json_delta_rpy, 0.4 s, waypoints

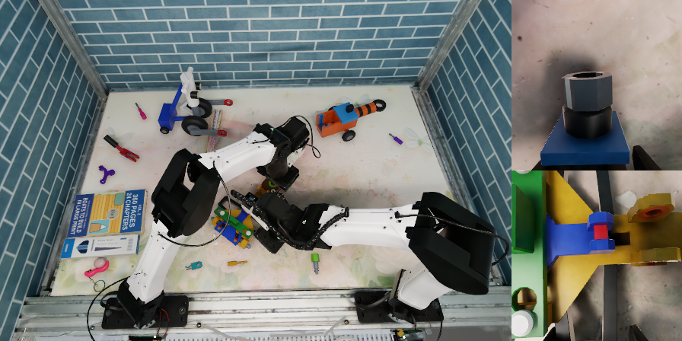R 194 12 29, 32 38 -87, 76 -65 0, 50. L 346 -37 26, 14 -13 -98, -66 -75 0, 58. Camera -100 31 833, 51 0 -86, -2 -100 -1

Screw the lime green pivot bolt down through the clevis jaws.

{"right": {"position": {"x": -21.0, "y": -7.2, "z": 21.2}, "rotation": {"roll": -1.2, "pitch": 1.8, "yaw": -2.6}, "grip": 0.53}, "left": {"position": {"x": -0.3, "y": 12.3, "z": 30.6}, "rotation": {"roll": 0.6, "pitch": -0.5, "yaw": 0.8}, "grip": 0.62}}
